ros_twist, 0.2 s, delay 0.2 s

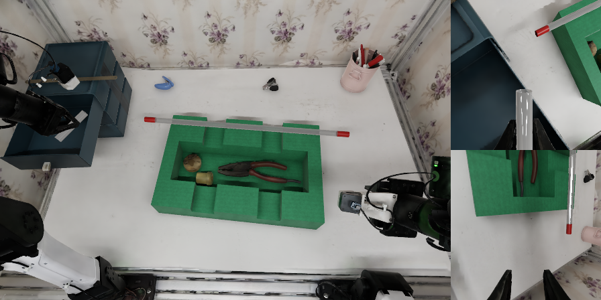R 183 -277 204, 51 20 -84, 86 -12 49, 32. L 352 392 237, 32 -25 -91, -53 -85 5, 15. Camera 5 -5 748, 47 5 -88, 2 -100 -4

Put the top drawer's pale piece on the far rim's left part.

right_twist: {linear: {x: 0.000, y: 0.000, z: 0.000}, angular: {x: 0.00, y: 0.00, z: 0.00}}
right_gripper: {position: 0.032}
left_twist: {linear: {x: 0.019, y: -0.131, z: -0.034}, angular: {x: 0.13, y: 0.03, z: -0.70}}
left_gripper: {position: 0.008}
